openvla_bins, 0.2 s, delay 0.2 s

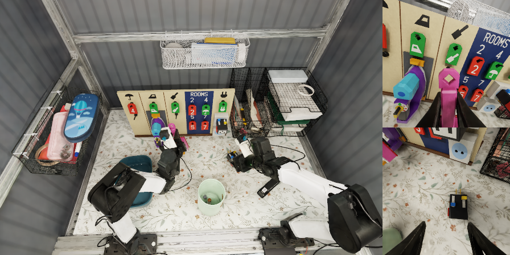R 214 144 892, -38 4 92, 88 -30 38, 68. L -78 22 867, -3 -81 58, 96 -18 -20, 22. Camera 900, -2 -61 -79

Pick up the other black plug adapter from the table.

126 134 140 121 129 127 195 126 120 136 129 129 124 0
